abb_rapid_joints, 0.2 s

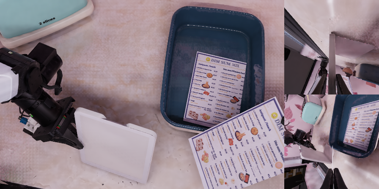R joints -28 80 65 -85 -59 -35, 241 -273 215, 35 80 -50, 18 -58 -80, 0. L joints -15 87 50 -67 46 -97, 159 140 94, -32 -64 -70, 94 -15 -29, 14. Camera 8 -28 808, 37 7 -93, 18 -98 0
T_ROB_R: MoveAbsJ [-28.2,79.5,64.6,-85.4,-59.0,-34.9], vmax, fine, tool0;
T_ROB_R: g_MoveTo 0.2;
T_ROB_L: MoveAbsJ [-15.1,86.9,50.3,-66.7,45.7,-96.7], vmax, fine, tool0;
T_ROB_L: g_MoveTo 14.1;

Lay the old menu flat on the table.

T_ROB_R: MoveAbsJ [-32.8,79.9,58.9,-85.7,-58.5,-37.8], vmax, fine, tool0;
T_ROB_R: g_MoveTo 0.0;
T_ROB_L: MoveAbsJ [-15.4,86.9,50.6,-66.8,44.4,-97.1], vmax, fine, tool0;
T_ROB_L: g_MoveTo 0.0;
